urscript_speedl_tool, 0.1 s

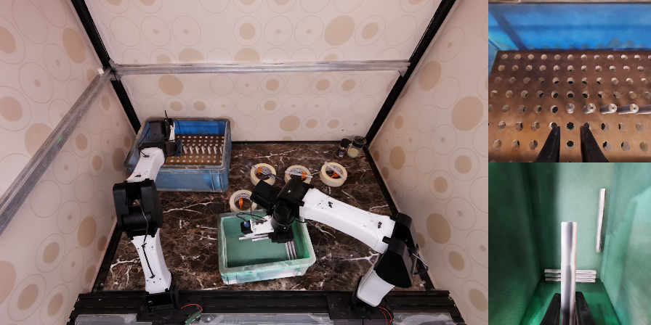R 98 734 304, -8 100 -2, -11 1 99, 11. L -297 728 695, 1 70 72, 100 0 -1, 22. Camera 886, 0 77 64, 100 0 0

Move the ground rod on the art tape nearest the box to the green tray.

speedl(in_tool([-0.008, 0.025, 0.132, -0.25, 0.02, -0.03]), a=5) # right
rq_move(255) # right
speedl(in_tool([0.000, 0.000, 0.000, 0.00, 0.00, 0.00]), a=5) # left
rq_move(196) # left
